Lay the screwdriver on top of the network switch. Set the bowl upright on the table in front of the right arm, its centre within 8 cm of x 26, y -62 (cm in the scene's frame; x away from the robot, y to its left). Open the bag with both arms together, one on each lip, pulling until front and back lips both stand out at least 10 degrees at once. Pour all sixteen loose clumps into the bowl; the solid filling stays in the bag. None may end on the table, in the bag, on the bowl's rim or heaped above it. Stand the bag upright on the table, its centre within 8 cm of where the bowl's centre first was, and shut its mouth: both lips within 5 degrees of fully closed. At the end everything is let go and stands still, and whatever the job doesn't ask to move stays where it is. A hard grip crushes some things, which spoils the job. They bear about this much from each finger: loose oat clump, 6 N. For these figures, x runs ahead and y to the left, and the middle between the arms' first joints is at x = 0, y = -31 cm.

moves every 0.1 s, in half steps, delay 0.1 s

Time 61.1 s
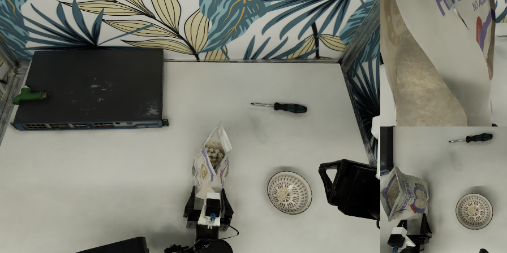C562 R559615291484576564596526492055 L510691306505511599600508495072

L503428499502500490490
L503420499502500490490
L503416499504498489490
L501432498505496487490
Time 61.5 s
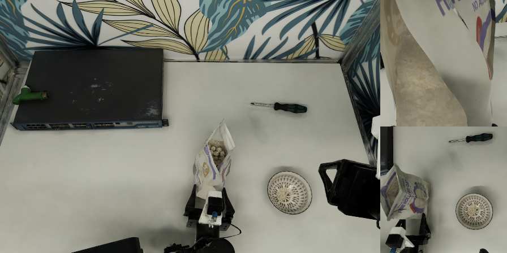C562 R559615291484576564596526492055 L511687306505512599599509493072

L501448498504496489490
L499456497504496489490
L499454497502496488490
L499452497503496486490
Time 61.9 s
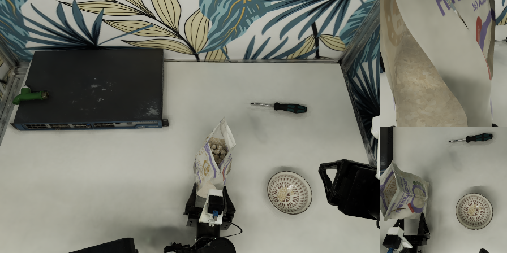C562 R559615291484576564596526492055 L511686307505512599599510493072

L501452498504496484490
L500452500505496482490
L497464501503496486490
L496482500504496491490
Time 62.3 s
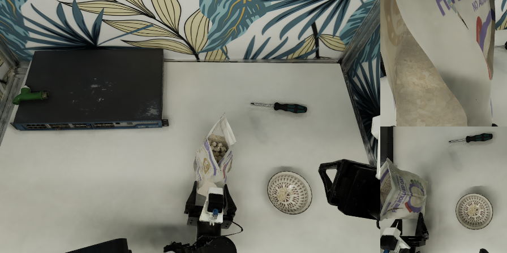C562 R559615291484576564596526492055 L511681307505511599600507494072

L496496500
L498504499
L500506500
L500508500
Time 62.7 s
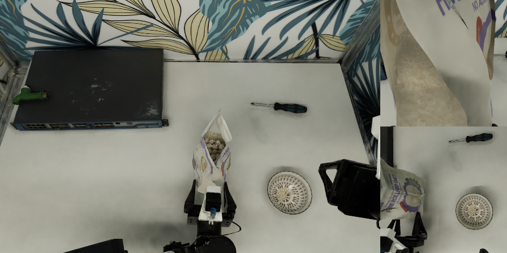C562 R559615291484576564596526492055 L510679307504509599600503496072

L500510500
L500510500
L501512498
L501512498
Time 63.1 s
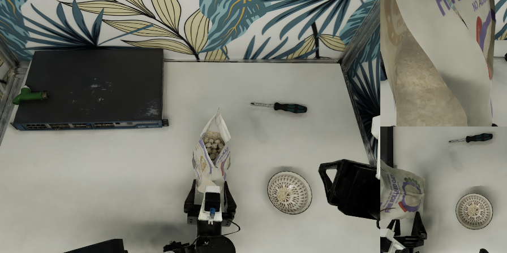C562 R559615291484576564596526492055 L511678307504509600600501496072

L500512500
L500512500
L500512500
L501510498
L500508500
hold
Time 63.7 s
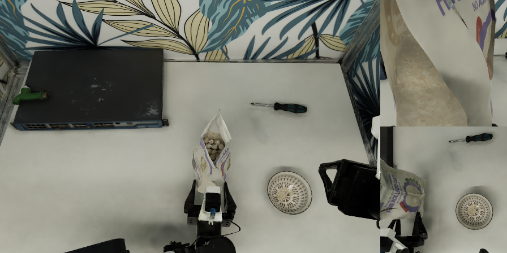C562 R559615291484576564596526492055 L510679307504509600600503496072

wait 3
L504502495499502513490
L507500492500502523490
L516500487502502550490
L523500479502502574490
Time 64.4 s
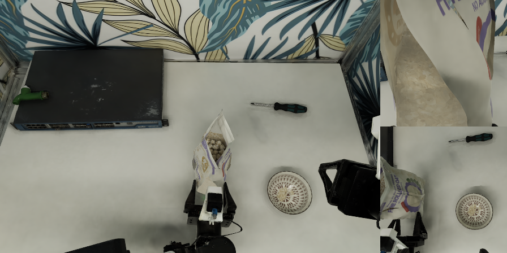C562 R559615291484576564596526492055 L511679307504509600599509496072

L533496470505502600490
L538492463505500622490
L536492462507500635490
L531492465506498643490
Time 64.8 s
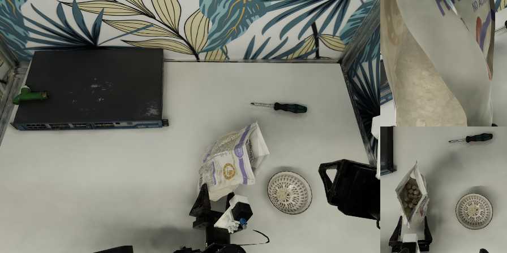C562 R559615291484576564596526492055 L516680303503509600585552493072

L523494468505496634490
L519492473506494624490
L510492478504492598490
L505492482504492574490
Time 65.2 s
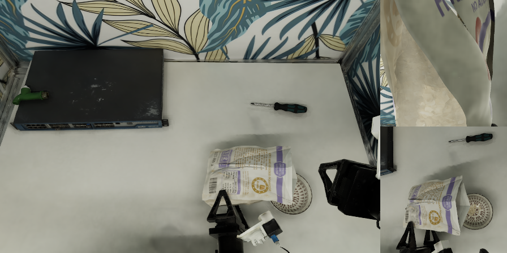C562 R559615291484576564596526492055 L522680298501507600538592493072

L500488489504492546490
L496486494503492525490
L495488496503492510490
L498484495504492501490
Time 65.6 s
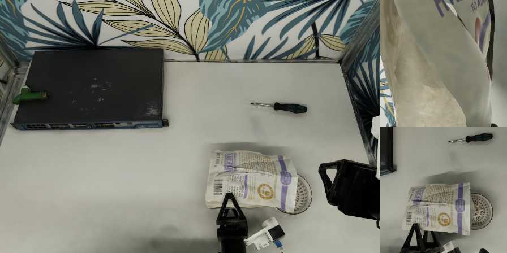C562 R559615291484576564596526492055 L522680297499506600513599494072

L498484495503494499490
L500484496503494497490
L500486496501494496490
L500490496
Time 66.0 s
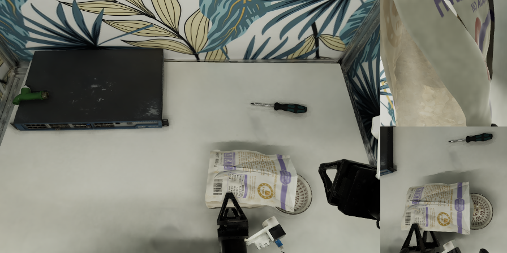C562 R559615291484576564596526492055 L522679297497505600512599495072

L499496497
hold
hold
hold
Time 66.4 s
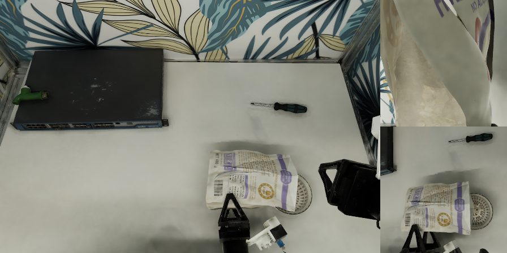C562 R559615291484576564596526492055 L522679296496505600512599495072

L497496501
L499494502
L499494502
L499494502
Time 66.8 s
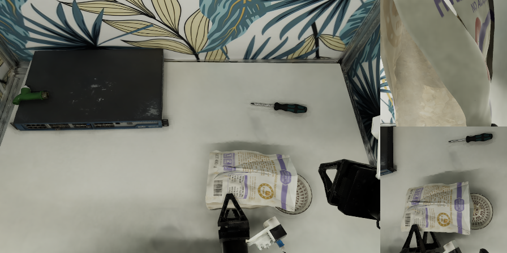C562 R559615291484576564596526492055 L522679296496505600512599495072

L499494502
L499494502
L500496500
L500496500
L500496500
L500496500
L499496502
L500496500
L500496500
L496496500501502503490
L492496499502502505490
L488494498503502516490
L487490495503504525490
L493480495504504534490
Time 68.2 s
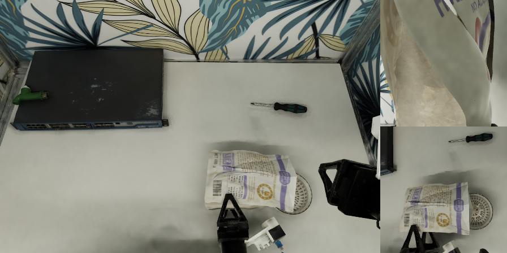C562 R559615291484576564596526492056 L521679296496504600508600496072

L500472496504504540490
L511464498503506542490
L520464497503506544490
L529462498501508543490
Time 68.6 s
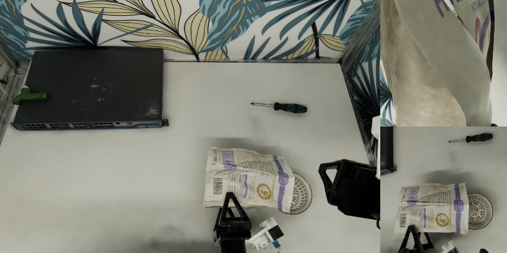C562 R559615291484576564596526492056 L520675296494502600490599497072

L535458498500510539490
L539462500499512536490
L539464500497512535490
L539466500496512533490
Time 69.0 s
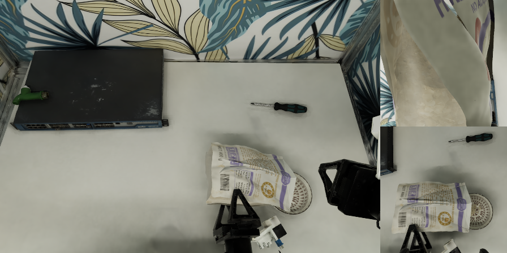C562 R559615291484576564596526492056 L522670297493501600473596497072

L537468499497514531490
L537472499498514529490
L537478499496514528490
L539478500496514528490
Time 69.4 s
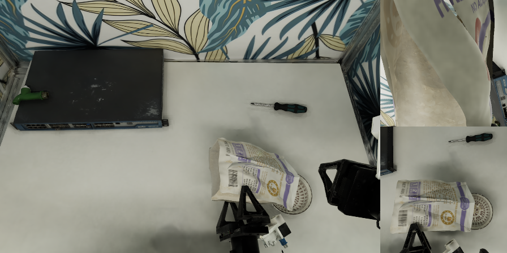C562 R559615291484576564596526492056 L525665297493502600461592496072

L538478502496514528490
L538476502495514526490
L538476502495514526490
L538476502495514524490
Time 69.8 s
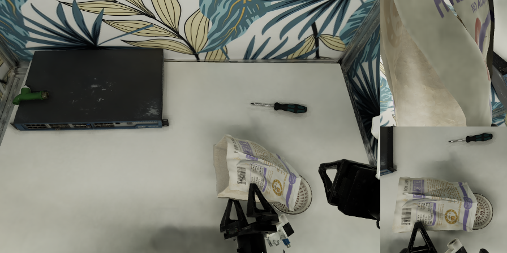C562 R559615291484576564596526492056 L528662298493502600451587494072

L535478503493514523490
L533480502493514523490
L535480503493514523490
L533482504493512523490
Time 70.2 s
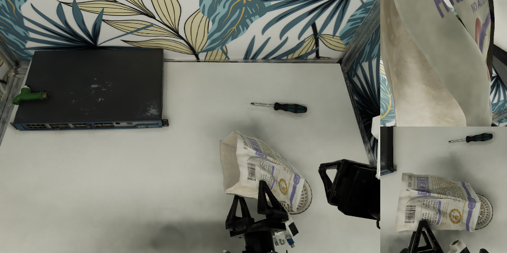C562 R559615291484576564596526492056 L532659298495504600442581494072

L533482504493512525490
L533482504494512528490
L533488504493512529490
L535492503492512533490
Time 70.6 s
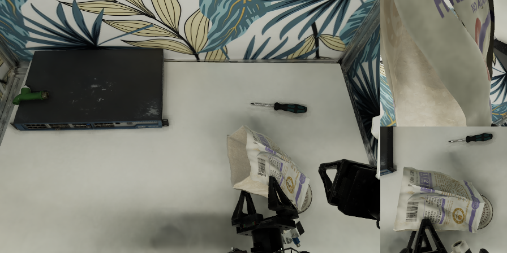C562 R559615291484576564596526492056 L535653299497505600436577494072

L537494503492512538490
L542500503491512541490
L542516501490512548490
L547528501488512553490
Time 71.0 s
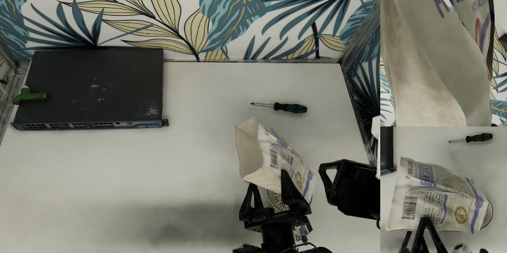C562 R559615291484576564596526492056 L538643299498506600430572495072

L549536499489512558490
L548538497488514560490
L546538496488514560490
L539542493488512555490
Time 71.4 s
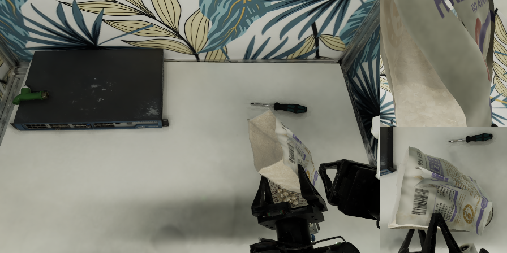C562 R559615291484576564596526492056 L544639300500509600420560495072

L534544494490512550490
L524554492492510544490
L518560492491508540490
L517558494494506532490
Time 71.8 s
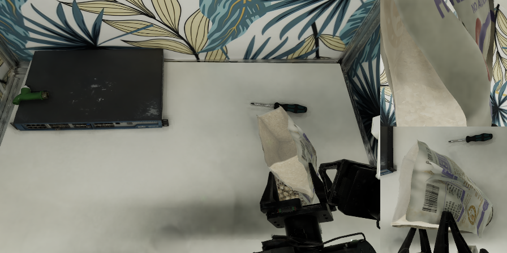C562 R559615291484576564596526492056 L547637300502511599413549496072

L517554494495506524490
L515554493496506522490
L515552493497506520490
L515540495496504516490
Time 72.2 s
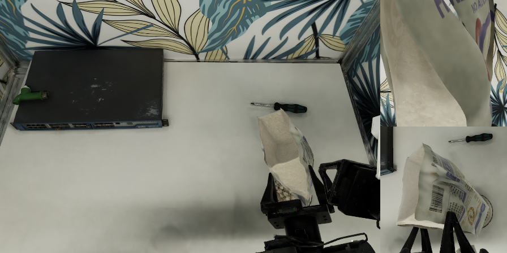C562 R559615291484576564596526492056 L548640300502513599410543496072

L510522495498502506490
L505510498
hold
L497494501
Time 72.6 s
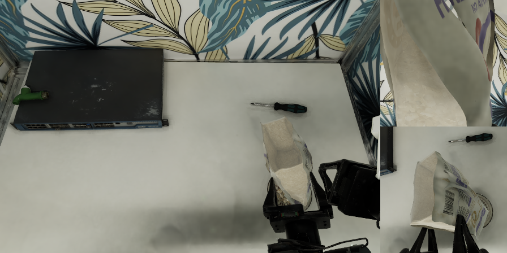C562 R559615291484576564596526492056 L550645299503515599407538497072

L497494503
L497494503
hold
hold
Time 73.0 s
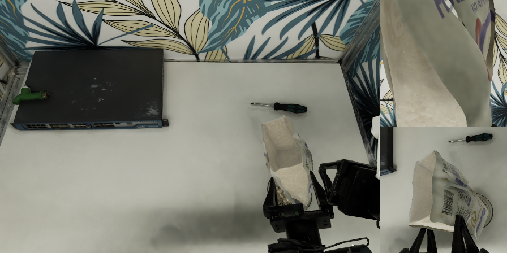C562 R559615291484576564596526492056 L549644299503515599408539497072

hold
L493498502501498496490
L489496502503498493490
L475490503505494481490
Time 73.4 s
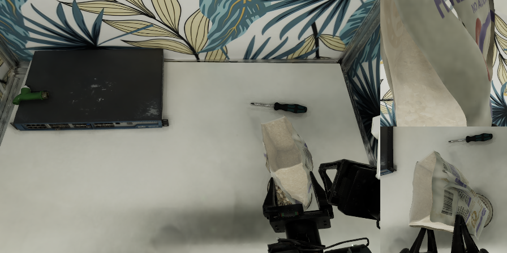C562 R559615291484576564596526492056 L549646299503515599408538497072

L460462504507492464490
L449446504506496451490
L442444506507494441490
L441450508508498433490
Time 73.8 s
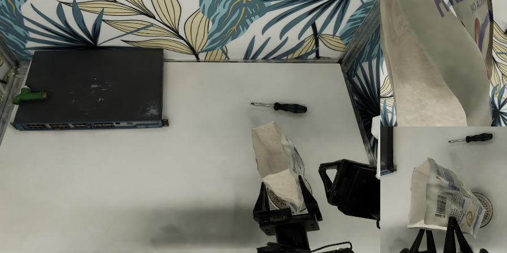C562 R559615291484576564596526492056 L545649298502513599411546496072

L445456509511500427490
L442470512509502420490
L443474515509504414490
L440486512509504403490
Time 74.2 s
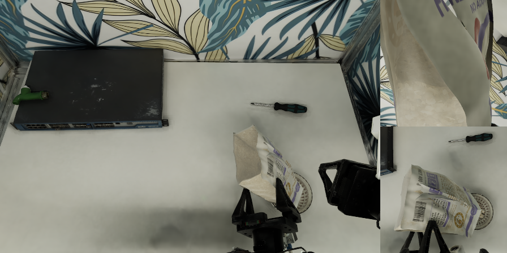C562 R559615291484576564596526492056 L535653298504509599424565497072

L440496507508504394490
L436500499505504386490
L434498492502502381490
L428486486498502382490
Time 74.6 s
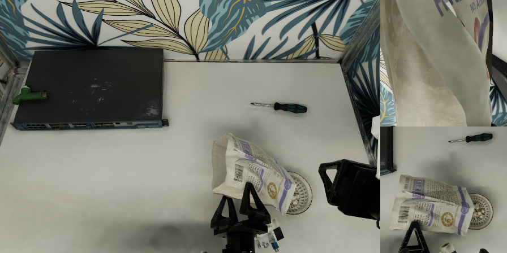C562 R559615291484576564596526492056 L523664298504506600450586497072

L426476481496500381490
L421472477493498384490
L420476474491496388490
L416488468489496393490
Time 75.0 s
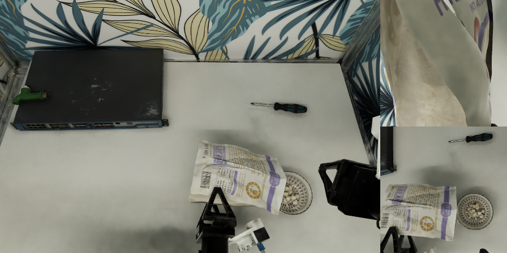C562 R559615291484576564596526492056 L510666296503507600494600493072

L414502463489496400490
R505510510495496496500 L412514462487496403490
R507518522490492492500 L408520465487494405490
R515542546480478484500 L408520467489492406490
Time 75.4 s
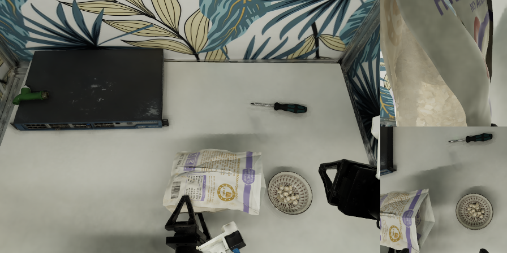C562 R559615291485576564596526493056 L497667290504510599538592489072

R521564570470466478500 L406522466489492406490
R528588594463450473500 L405524464489490406490
R531598606462436475500 L403524463488490408490
R532598608471424480500 L401526467488490408490
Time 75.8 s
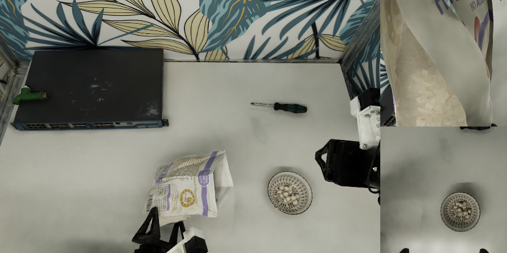C562 R564627304486588546599515501056 L484670285507514599574566486072

R530592608480416486500 L397528467489490410490
R527586609492412493500 L401534473491490417490
R527586615500410500500 L409534474492492426490
R526590617509410505500 L425538482496492443490
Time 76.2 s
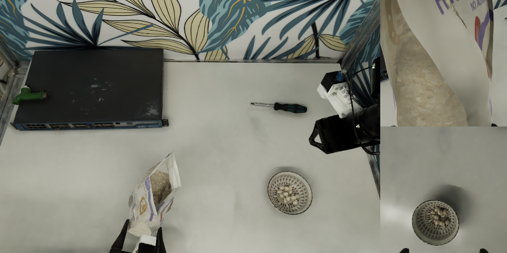C562 R570645322480595524593511534056 L471673279511517598595527485072

R526592619516408508500 L440540488497494456490
R524592618528410511500 L457542494501494475490
R523592620534410511500 L468542499503494486490
R523592620543410510500 L480538501504496495490
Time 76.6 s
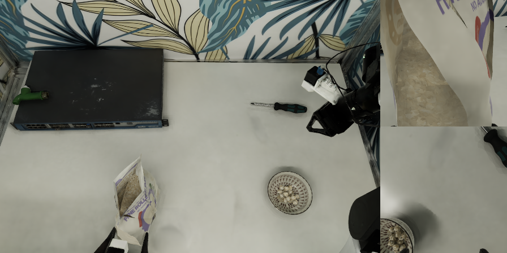C562 R576663341469594517572511568056 L464680277513518597599504486072

R524594623550410510500 L482538502505496498490
R521588608552416509500 L482530502506498500490
R517580596553424507500 L484526503506498500490
R508556569543440506500 L482516502506498502490
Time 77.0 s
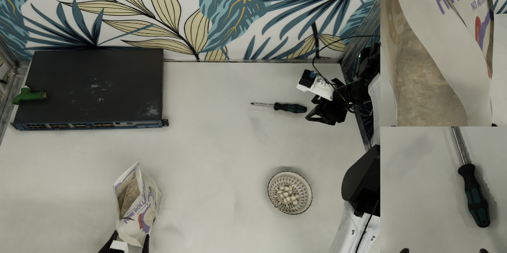C562 R582680360460589522540495592056 L464686277513518597599501487072

R500536551536452505500 L482510502507496505490
R494516528523468507500 L482504502506496507490
R490506509512480509500 L480504503507498509490
R492504499505488508500 L480500503507498509490
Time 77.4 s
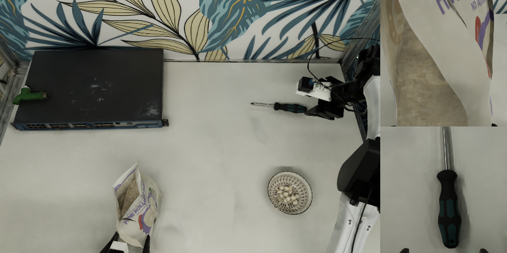C562 R584685368456585528519478596056 L464688277513518597599499487072

R493508495500494511500 L480500503507498509490
R492512493498496510500 L478502502508498514490
R492512493496496511500 L475504503507496515490
R492512493495498509500 L478502502506496513490
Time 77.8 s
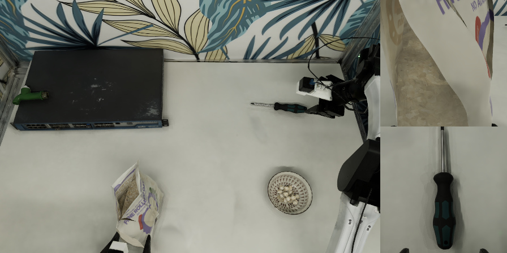C562 R584684369454584530516475595056 L464688277513518597599498487072

R494512493495498507500 L482498502507496509490
R495506492 L487496501506496507490
R496498494 L491496501
R498500495 L496498500
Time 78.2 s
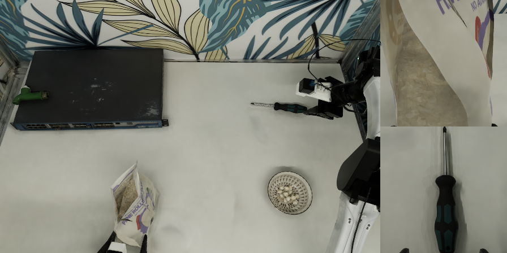C562 R583686369451583529516476596056 L462688277511516598599503488072

hold
hold
hold
hold
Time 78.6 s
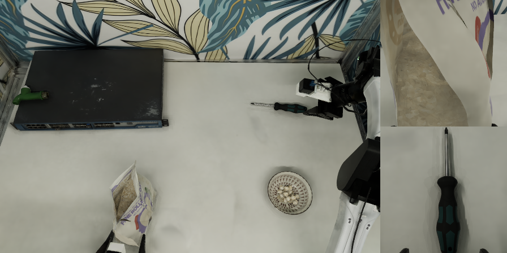C562 R583686369451583528516477596056 L461688277510516598599504489072

L504498500
L504498500
L504498500
L504498500
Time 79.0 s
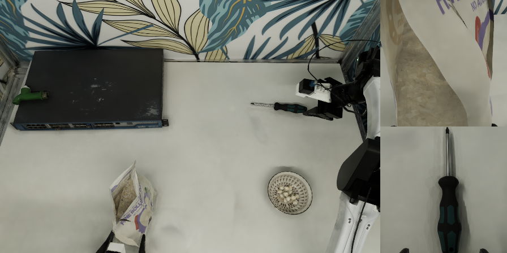C562 R583686368451583528516477596056 L461688277511516598599504489072

hold
hold
R502496501
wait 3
R493504506503500503500 L500500500498502499521
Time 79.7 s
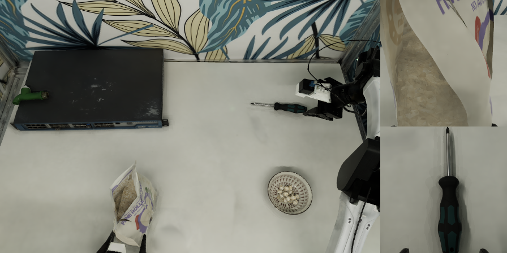C562 R583687368451583527516477596056 L462688277511516598599503489072

R487514512507498511500 L500500500498502499521
R470532523513494522500 L500502500498502499519
R455542539521492534500 L503512499493504502500
R448552547523492536500 L503516497492506505500
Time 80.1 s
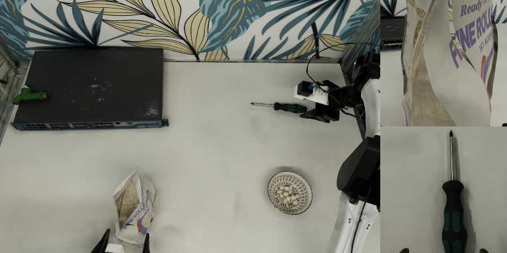C562 R581690368446580527516478596056 L462685278509512599600501491092

R446556552521492534500 L502516494492508505500
R451556544516492525500 L503510486492510505500
R459550536512494519500 L502502477492512505500
R466538523508496514500 L501492475488512504500
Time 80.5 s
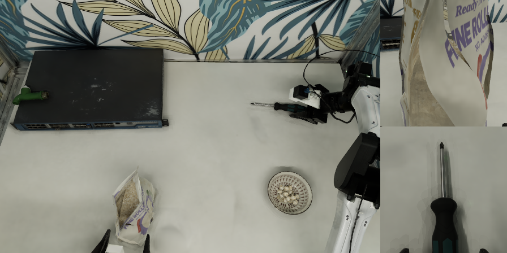C562 R576697373435569532517473595056 L462685277511512599599502489092

R475532516505498510500 L500486477483508504500
R483530511503500508500 L492480482476504508500
R486530510502500507500 L483478483470502512500
R486526508500500506500 L474462484459500517500
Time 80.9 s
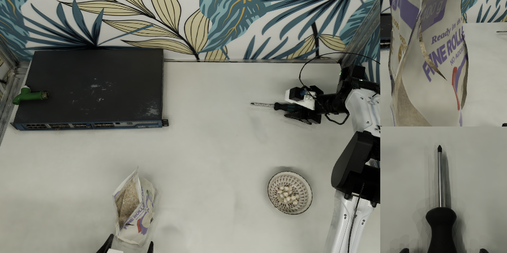C562 R574700375433566533517470594056 L465679273517517597599497484092

R489522507 L473450481451500522500
R488522504498500506460 L475430488443500527500
R488522504499500504460 L473422492436500533500
R488522504497500503464 L471424502441500544500
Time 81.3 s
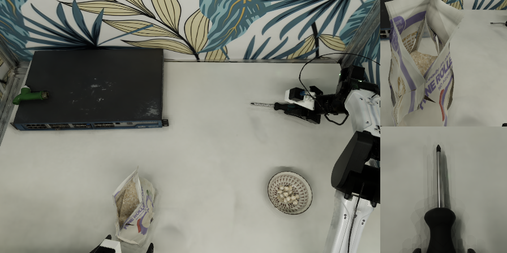C562 R574700375433566534517470594032 L467665271519537591598491484092

R489522502497500503473 L474434507447502555500
R489520502497500503474 L477464504460504555500
R489520500497498503474 L479488499469506553500
R492510499 L477510493478506541500
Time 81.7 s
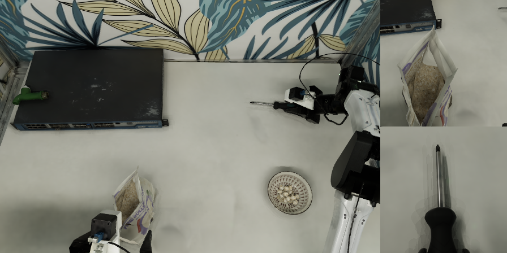C562 R573700376432564535518469593028 L467649273511557582599500487092

R493502495 L479516492482504530500
R496482494 L483516494488500519500
R499462491494500498490 L489514496491500514500
R499454491494500498490 L491512496492498510500
